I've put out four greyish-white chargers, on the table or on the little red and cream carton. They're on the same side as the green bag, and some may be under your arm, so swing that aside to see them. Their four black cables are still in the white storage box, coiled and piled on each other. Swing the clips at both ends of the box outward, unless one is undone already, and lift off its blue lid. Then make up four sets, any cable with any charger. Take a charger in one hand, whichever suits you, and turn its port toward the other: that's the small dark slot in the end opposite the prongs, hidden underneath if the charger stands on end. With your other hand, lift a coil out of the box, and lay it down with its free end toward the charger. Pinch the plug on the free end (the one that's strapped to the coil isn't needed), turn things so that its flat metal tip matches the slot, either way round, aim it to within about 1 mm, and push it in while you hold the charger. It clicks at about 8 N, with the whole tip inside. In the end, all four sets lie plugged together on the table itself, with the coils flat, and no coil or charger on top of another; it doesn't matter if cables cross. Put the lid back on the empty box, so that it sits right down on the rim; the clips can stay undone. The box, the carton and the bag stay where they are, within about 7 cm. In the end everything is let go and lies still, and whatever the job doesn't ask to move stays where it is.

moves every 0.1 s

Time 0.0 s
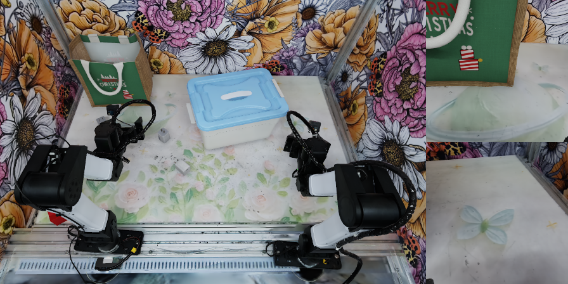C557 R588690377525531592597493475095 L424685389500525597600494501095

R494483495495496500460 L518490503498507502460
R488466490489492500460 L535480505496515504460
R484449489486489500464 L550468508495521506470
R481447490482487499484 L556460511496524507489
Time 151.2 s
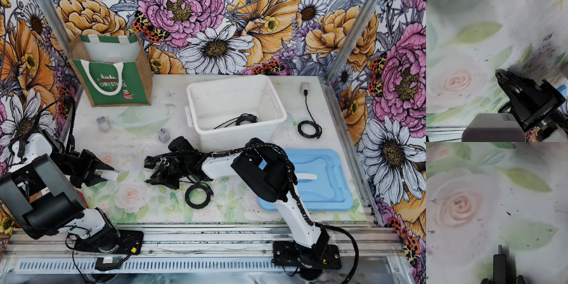C557 R448711340416554491491503600013 L421687334561577518541450576034

R499501499501501499483
R500501500501501499493
R500501500501501499493
R500501500501501499493
hold
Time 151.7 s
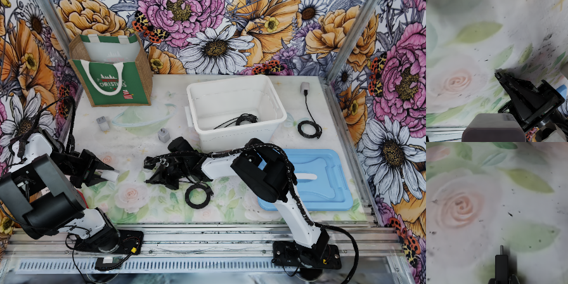C557 R448711340416554491491503600008 L421687334561577518541450576034

hold
hold
hold
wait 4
R504489499494502499493 L507499502500499496490
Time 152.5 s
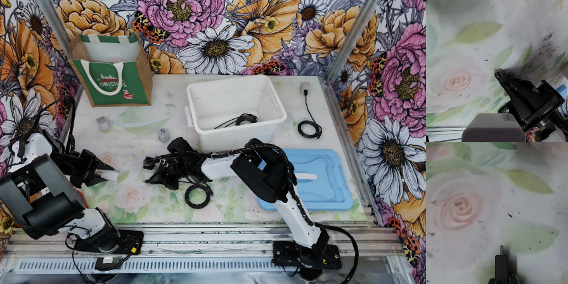C557 R448711340416554492492502600008 L421687334561577518541450576034

R508477498488503499493 L513498503500499492490
R512471498481505498493 L519498505500498488490
R513464497476506499493 L524496507500497485490
R512457498474507502493 L526495509501497484490
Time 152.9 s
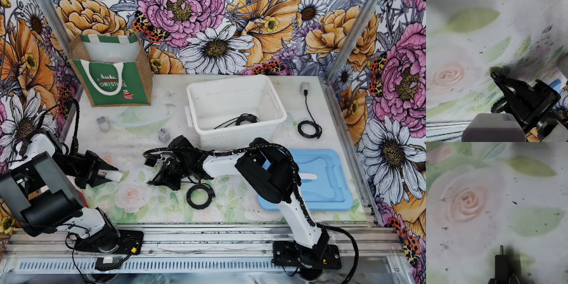C557 R451709338419558488499519598008 L425688334567572517536448578034

R511453499473507503493 L526493511502496484490
R510451498473507504493 L525493512502496484490
R510450497472506505493 L525492512502495483490
R510449497472506505493 L525492512502495483490
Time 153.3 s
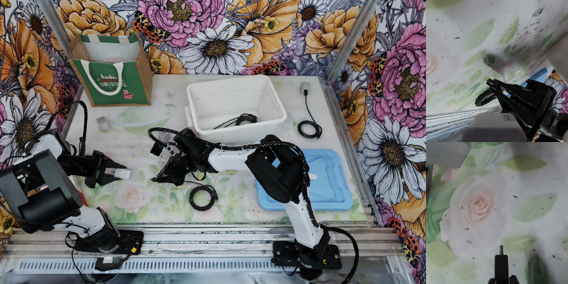C557 R456702338419556481510544589008 L431687335575563518527445579034

R510449497473506505493 L525492512502495483490
R505455498481504506493 L518492511503496487490
R504456497482503506493 L516492510503496487490
R504458497484502506493 L515492510503496488490
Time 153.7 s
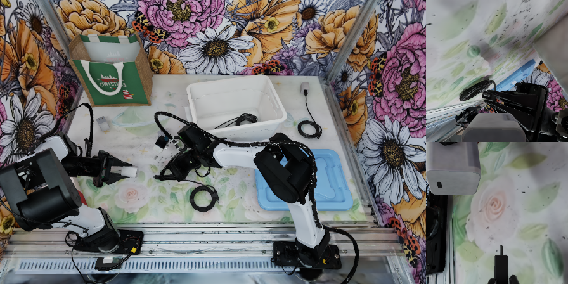C557 R459697337419553476518562576008 L436687337581555520519443580034

R505458499484502506493 L517493509502497487490
R503460501489501507493 L513493508502497490490
R502461501491501508493 L511493508502497490490
R501461500492501508493 L510493507502497491490
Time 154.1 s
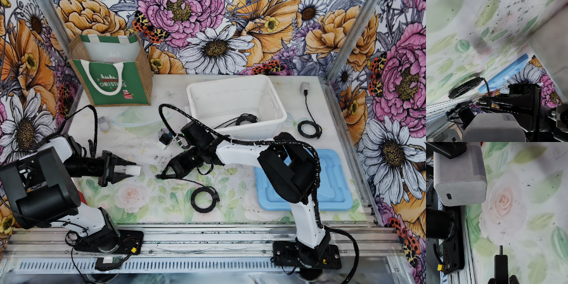C557 R460694336418551473522571566008 L439687338584550521514442580034

R501461500492501508493 L511493507502498491490
R503462500492501507493 L512493506502498491490
R504464501492501507493 L512493507502497491490
R504466500493500506493 L510493506502497491490
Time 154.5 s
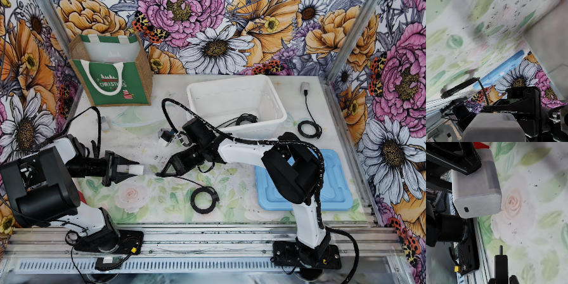C557 R461690336417548472524577559008 L442687338586546522511442581034

R503469500496499507493 L507492506503498493490
R502471500498498507493 L505492506503498494490
R501472500500498507493 L505493505503499495490
R500473501501498507493 L505493504503499495490
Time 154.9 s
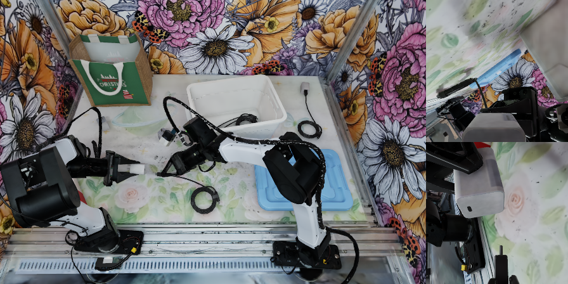C557 R462689336417547471525579556008 L442686339587544523509441580034

R500473501501498507493 L504493504503499495490
R500473501502498508493 L503494503502499496490
R500475502502498507493 L502496502501499497490
R499483502502498505493 L502498501
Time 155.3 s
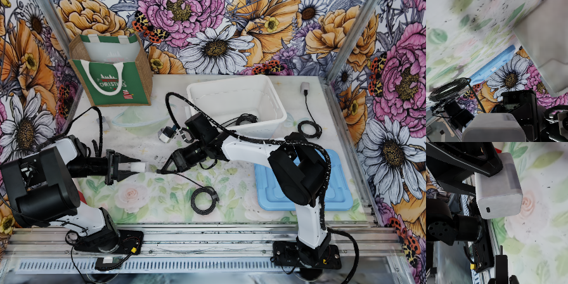C557 R462684336415544470521580556008 L443685340588541525506439579034

R498492501501499503493
R497498501
R497499502
R498499502
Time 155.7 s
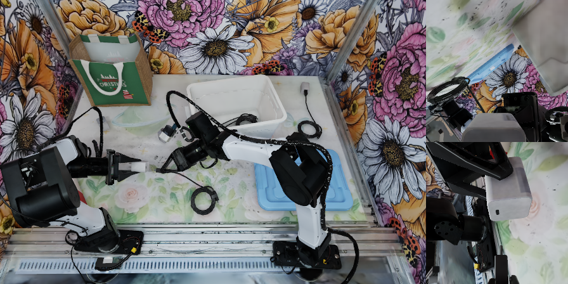C557 R462683336415542469519580556008 L444685340588540525505439579034

R498500502
R498500501
R499500501
hold
